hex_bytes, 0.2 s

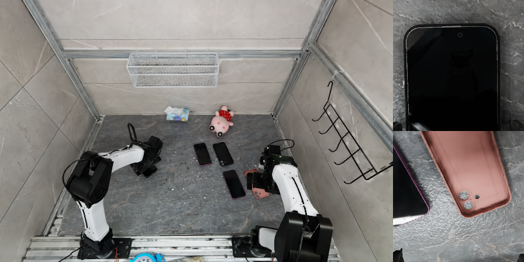R 282 787 325, 1 100 6, 99 0 -17, 90. L -266 869 488, -29 91 29, 74 2 67, 91. Camera 888, 0 77 64, 100 0 0

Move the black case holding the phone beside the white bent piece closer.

80B7F67F88048087F80138048037FF800800800000
